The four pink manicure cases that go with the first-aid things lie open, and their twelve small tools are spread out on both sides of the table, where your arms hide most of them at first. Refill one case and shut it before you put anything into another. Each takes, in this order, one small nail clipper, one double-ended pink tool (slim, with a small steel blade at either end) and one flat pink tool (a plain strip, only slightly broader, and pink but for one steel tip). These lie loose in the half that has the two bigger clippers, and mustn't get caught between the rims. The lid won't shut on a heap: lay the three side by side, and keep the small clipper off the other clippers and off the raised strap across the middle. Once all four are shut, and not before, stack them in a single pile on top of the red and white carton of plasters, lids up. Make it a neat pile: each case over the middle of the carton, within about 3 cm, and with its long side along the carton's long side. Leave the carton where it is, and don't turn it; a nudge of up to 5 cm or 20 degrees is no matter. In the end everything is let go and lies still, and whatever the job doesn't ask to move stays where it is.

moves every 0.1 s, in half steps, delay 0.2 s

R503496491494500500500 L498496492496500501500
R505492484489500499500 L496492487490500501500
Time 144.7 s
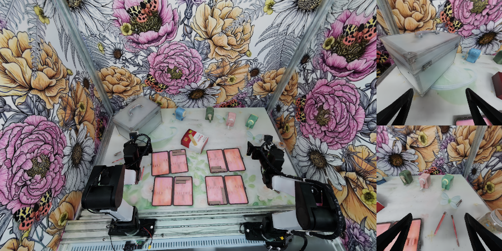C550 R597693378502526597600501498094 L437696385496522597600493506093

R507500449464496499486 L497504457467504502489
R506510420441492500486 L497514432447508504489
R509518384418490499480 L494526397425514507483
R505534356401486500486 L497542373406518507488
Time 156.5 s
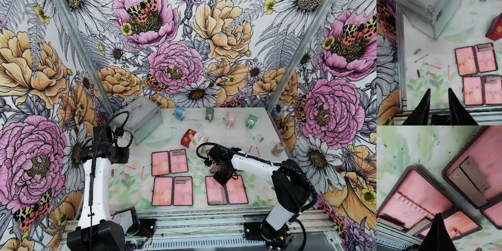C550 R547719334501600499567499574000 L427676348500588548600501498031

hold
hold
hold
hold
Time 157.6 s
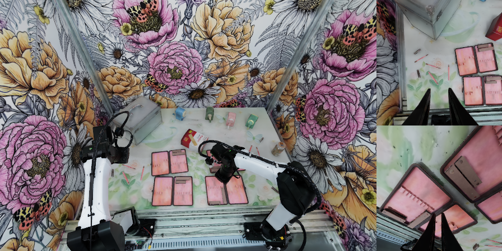C550 R550714334499600500566500575009 L427676348500588548600501498031

R667494470500472494507
R665502479503476495510
R663508486507478496507
R663516480505486494510
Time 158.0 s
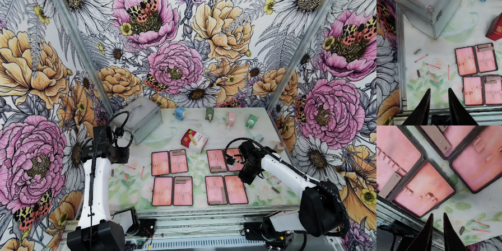C550 R577710332499600502564500576019 L427676348500588548600501498031

R660520476502492493507
R634520474501498496508
R613518472499500496505
R575518472495500497500
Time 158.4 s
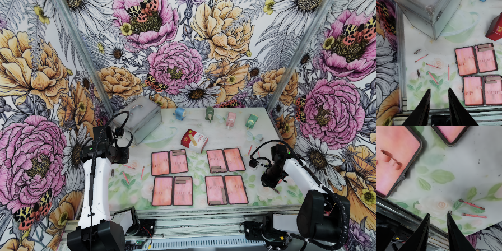C550 R601712329499600502568499573030 L427676348500588548600501498031

R550516474492504501500
R525510479494500500500
R514506485
R508502491
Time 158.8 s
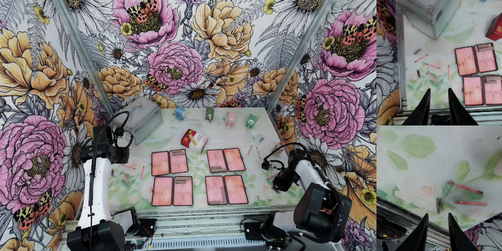C550 R616714326500600501573499568035 L427676348500588548600501498031

R505500490
R505500490
R505500490
R505500490
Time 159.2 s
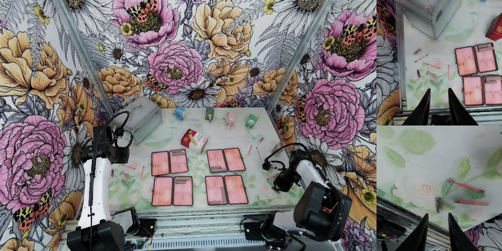C550 R617715326499600501573500568035 L427676348500588548600501498031

R501500491
R500500494
R498500494
R498500494
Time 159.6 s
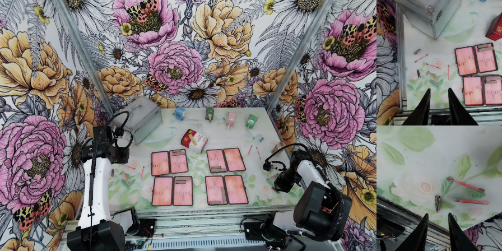C550 R618715325500600501572500569035 L427676348500588548600501498031

R498500494
hold
hold
hold
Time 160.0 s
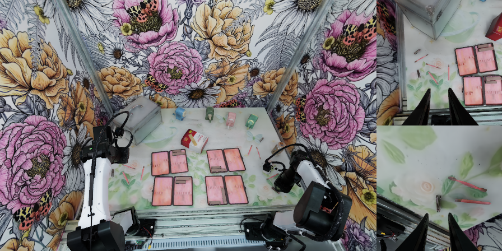C550 R618715324500600500572500569035 L427676348500588548600501498031

hold
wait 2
R500512500
R500522500
R499536503
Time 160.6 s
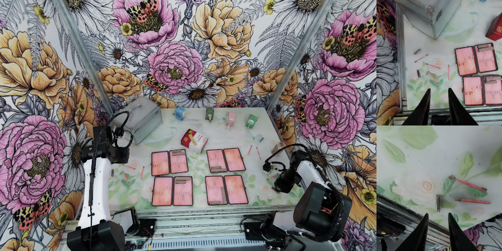C550 R617715324500600500572500569035 L427676348500588548600501498031

R502544508
R504542513
R505536515
R508526518
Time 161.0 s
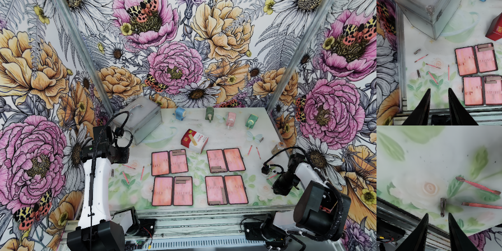C550 R616720322499600498572502569035 L427676348500588548600501498031

R507524517
R505518515
R504512511
R504508511
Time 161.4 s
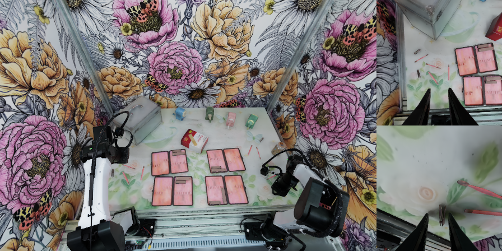C550 R617723323500600499572501569035 L427676348500588548600501498031

R501508510
R501506508
R500506506
R500506506
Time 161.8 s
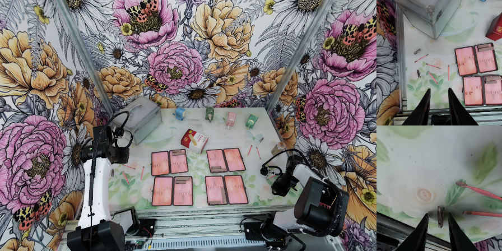C550 R617724323500600500572500569035 L427676348500588548600501498031

R499504504
R501504504
R501502504
R501498504
R499498504500500500495
R499498504500500500495
R499498504500500500492
R501498504500502500492
